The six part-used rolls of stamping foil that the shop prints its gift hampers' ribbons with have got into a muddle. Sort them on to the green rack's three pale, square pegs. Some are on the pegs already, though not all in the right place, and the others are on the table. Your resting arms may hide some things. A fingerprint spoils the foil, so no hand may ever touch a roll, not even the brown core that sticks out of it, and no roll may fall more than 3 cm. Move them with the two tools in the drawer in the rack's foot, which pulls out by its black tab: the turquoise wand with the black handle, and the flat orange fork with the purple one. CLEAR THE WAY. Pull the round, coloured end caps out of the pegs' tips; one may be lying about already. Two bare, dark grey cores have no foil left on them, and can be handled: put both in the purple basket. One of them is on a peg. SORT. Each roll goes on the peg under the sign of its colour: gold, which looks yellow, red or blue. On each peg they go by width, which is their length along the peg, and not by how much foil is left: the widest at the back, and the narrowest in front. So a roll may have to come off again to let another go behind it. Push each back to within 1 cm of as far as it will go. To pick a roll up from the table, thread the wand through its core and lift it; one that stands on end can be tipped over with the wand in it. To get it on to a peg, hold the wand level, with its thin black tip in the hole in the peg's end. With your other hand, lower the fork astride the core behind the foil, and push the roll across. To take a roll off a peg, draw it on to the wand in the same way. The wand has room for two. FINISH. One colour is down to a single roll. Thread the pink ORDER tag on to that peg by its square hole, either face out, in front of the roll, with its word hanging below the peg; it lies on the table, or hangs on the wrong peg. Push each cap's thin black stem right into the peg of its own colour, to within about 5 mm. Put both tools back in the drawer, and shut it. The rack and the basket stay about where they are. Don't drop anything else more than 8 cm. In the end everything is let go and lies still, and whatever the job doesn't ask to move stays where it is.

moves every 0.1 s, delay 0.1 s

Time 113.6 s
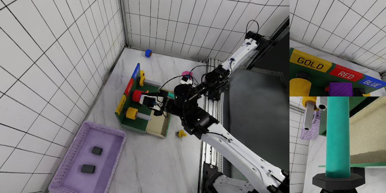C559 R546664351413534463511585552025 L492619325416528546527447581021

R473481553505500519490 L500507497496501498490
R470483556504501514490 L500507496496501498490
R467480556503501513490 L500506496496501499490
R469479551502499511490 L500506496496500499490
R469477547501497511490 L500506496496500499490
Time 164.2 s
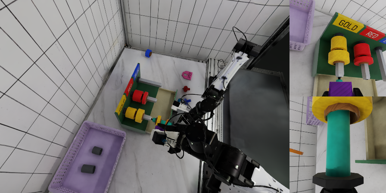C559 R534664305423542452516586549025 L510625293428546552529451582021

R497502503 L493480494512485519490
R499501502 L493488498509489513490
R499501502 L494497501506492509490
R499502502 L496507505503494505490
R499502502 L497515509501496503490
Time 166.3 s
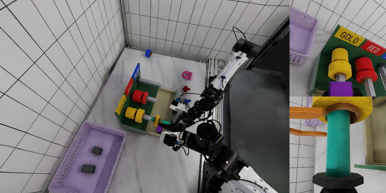C559 R533664305423542452516585550025 L510632295416531545526450583021

L499496501
L500497501
L500497501
hold
hold
hold
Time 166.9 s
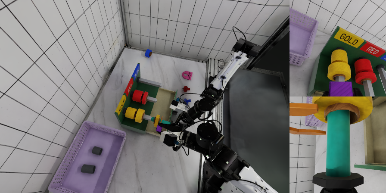C559 R533664305423542452516585550025 L510631295416531545526450582021

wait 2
L500504504501500501490
L500508507502499502490
L502518511
L505531512499500500490
L506535510497500498490
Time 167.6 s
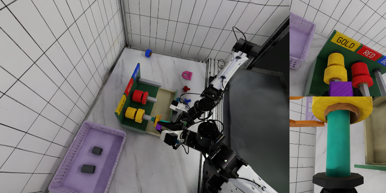C559 R533664305423542452516585550025 L510632298415527546527448581021

L504531507497500498490
L503520504
L502516501
L488506504499501500490
L474498508500502502490
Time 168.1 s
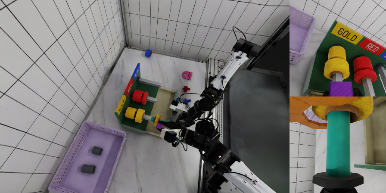C559 R533664305423542452516585550025 L510636300415527546527448581021

L467501511499502501490
L466499513499503501490
L477498513499504502490
L483498511499504502490
L488500508499503501490
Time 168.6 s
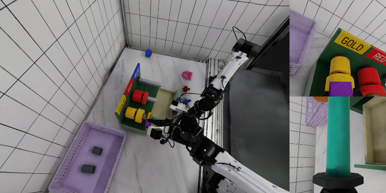C559 R533664305423542452516585550025 L497638303415529544525449582021

L489500506
L495504506
L502508506498503499490
L504509505498503499490
L504508504498502499490
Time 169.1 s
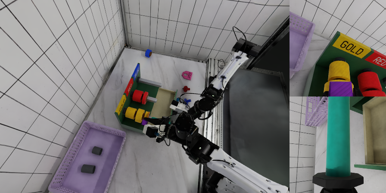C559 R533664305423542452516585550025 L495638304415528544525449582021

L503508503
L503508503
L502508503
L502508503
L502508502
L502507501
L502505500
L502506500
L502505500
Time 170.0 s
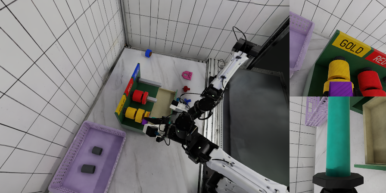C559 R533664305423542452516585550025 L495638305415529545526449582021

L502504500
L501502500
hold
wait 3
R514500499 L505497495498501498490
R529500498499502500490 L511494490497503496490
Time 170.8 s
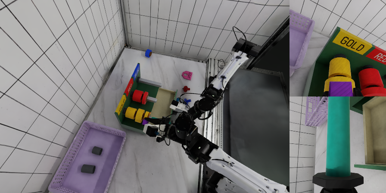C559 R533664305423542452516585550025 L496640305416530545526450582021

R535501497501502500490 L509480482497502497490
R532500495501501500490 L504466478
R519493502504500504490 L495455476500500500490
R511490511507499506490 L491450477502499501490
R502488535512501508490 L494459481501500501490
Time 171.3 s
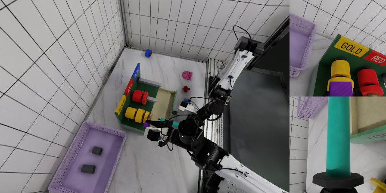C559 R546668307424548456519581555025 L496628297416531545526450583021

R495487552517502509490 L497469486501500501490
R494485567521503509490 L499483493
R492484574523503509490 L497492498
R493487573524501507490 L497493499
R493491570525499505490 L497492499
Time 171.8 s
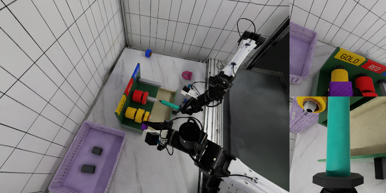C559 R546663335417549473518569570025 L495624295416530546527450582021

R489495569525499503490 L497491498
R488497567524498501490 L497490498
R484492566523498501490 L497490498
R480486564522498501490 L497490498
R479492564521497498490 L498491498
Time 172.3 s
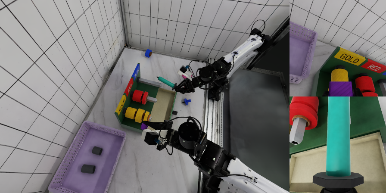C559 R541662370415553499529547583025 L494623295416530546527450582021

R477498564521497495490 L499494499
R473493565520496496490 L500497499
R468487564519495498490
R467483566518494500490
R465481568518494500490
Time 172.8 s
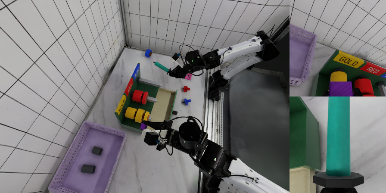C559 R537668400426564521544523587025 L494621294416529545527450582021

R466481567517493501490
R466480566516492502490
R468480556513491504490
R470480548512491505490
R471479533510491507490
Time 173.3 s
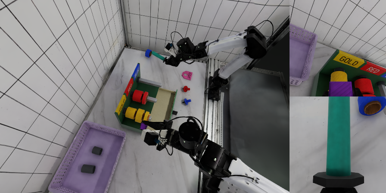C559 R534671431436569534550504587025 L494621294416530545527450582021

R473478524508492508490
R475477513506492508490
R477478507504492508490
R478478503504493508490
R479480502503494508490
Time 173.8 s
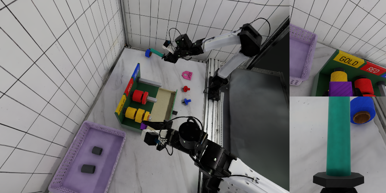C559 R532671436436568535548500588025 L494621294416530545527450582021

R480481503503494508490
R480481503503494508490
R480481502503494508490
R482482503503495508490
R487486502502497506490
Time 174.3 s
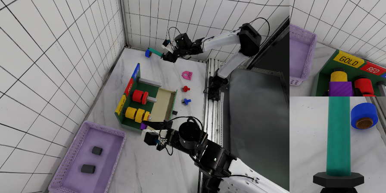C559 R530669436433566534545500589025 L494621294416530545527450582021

R493492501501498504490
R497497501
hold
hold
R501502500
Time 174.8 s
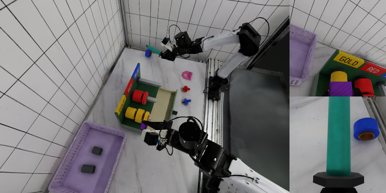C559 R527666437429562533543501590025 L494621294416530545527450582021

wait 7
R516513504504502493490
R531525509507503486490
R545542514509504480490
R555554518509505476490
R553551517508504477490
R546546516507503478490
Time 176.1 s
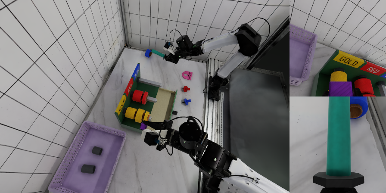C559 R538677441441570540545488588025 L494621294416530545527450582021

R526533517506502483490
R510523519505502487490
R494515515504500492490
R483506511503499496490
R480500509503499499490
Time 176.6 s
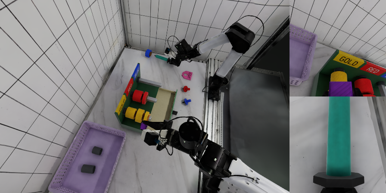C559 R544690448456579543544477587025 L494621294416530545527450582021

R482500507
R491501505
R498502504
R502501502
R502500501
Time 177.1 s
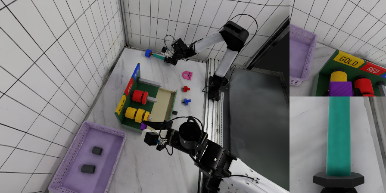C559 R540690450455578544543475587025 L494621294416530545527450582021

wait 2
R499502499499500498490
R497504498497501497490
R494504500498501497490
R495505501498501497490
R498503501499501498490
R499501501500500499490
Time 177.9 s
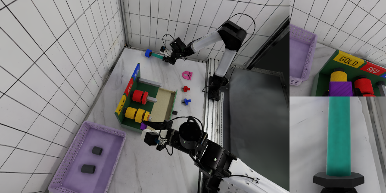C559 R537690452455578544543475587025 L494621294416530545527450582021

hold
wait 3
R499504499498501498490
R496506498497501497490
R491507500497501496490
R489507501497501497490
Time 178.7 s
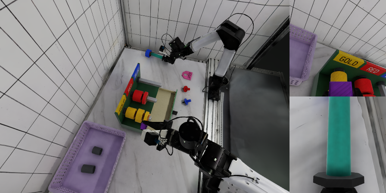C559 R536690453456578544543475587025 L494621294416530545527450582021

R484506504498501497490
R481504507498501498490
R478503509
R477502509499501499490
R481503506
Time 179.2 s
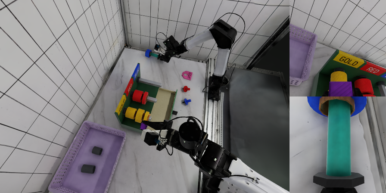C559 R527690457456578544543475587025 L494621294416530545527450582021

R486504503
R493504501499501499490
R498503501
R501503499
R501503499
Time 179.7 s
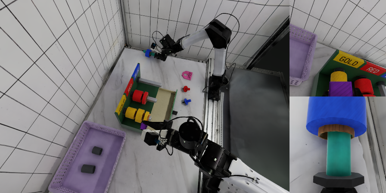C559 R521689460455577545543475587025 L494621294416530545527450582021

R502504498
R502504498
R502504498
R502504498
R502503498
R501501499
hold
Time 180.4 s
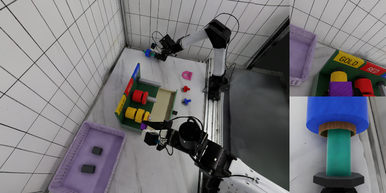C559 R522690460456578544544475587025 L494621294416530545527450582021

hold
hold
hold
R492494501502499504490 L509511508495500492490
R485489503502498508490 L519522516491500485490
R487477502502498508490 L530520533490503483490
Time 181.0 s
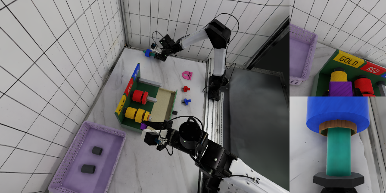C559 R521690460456578544544475587025 L496620297417532546526449582021

R490466500502499507490 L537520543490504482490
R493454498501500508490 L540523549491503482490
R495442495500500509490 L541525552492502483490
R502447482497501509490 L542527553492501485490
R509461470493502508490 L542528552491501486490
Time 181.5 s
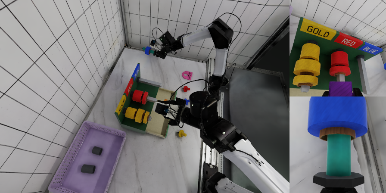C559 R519679460452575546546477586025 L513622322431547555529449581021

R519479450488502507490 L539522547492500489490
R528494436484502505490 L535517542493499491490
R533500428482502505490 L527514532494498493490
R532496428482503507490 L522513526494498495490
R530492430482503509490 L515514515494497496490
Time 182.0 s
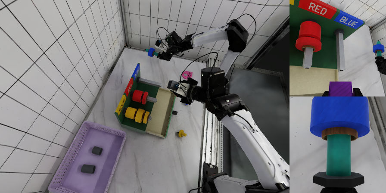C559 R528674437448578535549493587025 L528624343441555559529447579021

R530492431482504510490 L511515510493497498490
R531494432481503510490 L504512500494497499490
R532497432481502510490 L498507493495497500490
R532498433480501510490 L496507491495497500490
R531499433479500510490 L498507492495498500490
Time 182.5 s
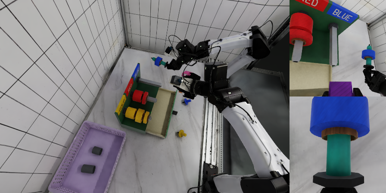C559 R537670412439577522549514586025 L531624346441556559528446580021

R531499434478499510490 L498507492495498500490
R531499435477498509490 L498507492495498500490
R531499436476497509490 L498507492495498500490
R531499438476497509490 L498507492495498500490
R530498439475495508490 L498505493496498500490
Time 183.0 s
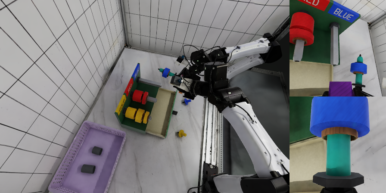C559 R549667381427568495536545581025 L531624345441557557528448581021

R528497441475494507490 L498504495497498500490
R524496449477494505490 L498502497
R521496454479493504490
R513496465483493503490
R506496472486493503490
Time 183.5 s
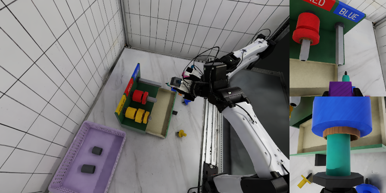C559 R561664358426558465521568570025 L530625344440559555527450582021

R493496486491496503490
R484496495494498503490
R481497501497499503490
R480496504498500503490
R486491501498499505490
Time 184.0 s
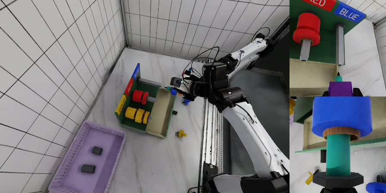C559 R557668358429561464526570566025 L530625344440559555527450582021

R489487499498499507490
R492484498498498508490
R492483498498498509490
R493484498498498508490
R493484498498498508490
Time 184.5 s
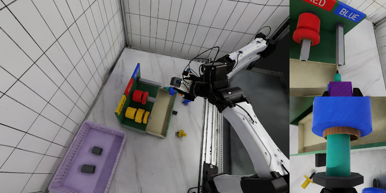C559 R556669358430562464527570566025 L530625344440559555527450582021

R493485498498498508490
R493485498499498508490
R494487498499498507490
R497491498499499504490
R498495499
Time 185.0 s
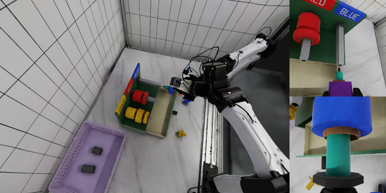C559 R555666358427557462522572566025 L530625344440559555526450583021

R499498499
hold
hold
hold
hold
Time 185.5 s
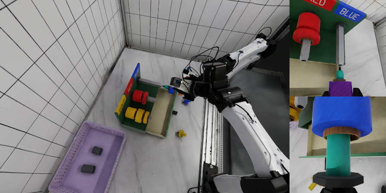C559 R554665357426556462521573565025 L530625344440559555526450583021

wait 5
R499499501500500501490
R496497501500501502490
R495498501
R494499502500501501490
R495498502
R497498502
